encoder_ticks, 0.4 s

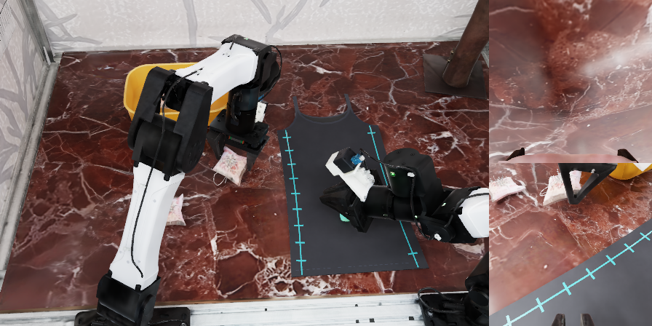R joints 43 69 15 22 -12 -7, 211 -61 80, 47 72 -51, 83 -55 0, 13. L joints -30 127 106 -81 0 -3, 328 113 60, -17 11 -98, -47 -88 -2, 64. Camera -315 130 883, 61 -3 -79, -5 -100 0
2543,2830,2217,2301,1915,1971,13,1703,3492,3253,1130,2043,2013,64

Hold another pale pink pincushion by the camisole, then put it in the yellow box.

2543,2830,2217,2301,1915,1970,12,1708,3429,3211,1161,2096,1759,42
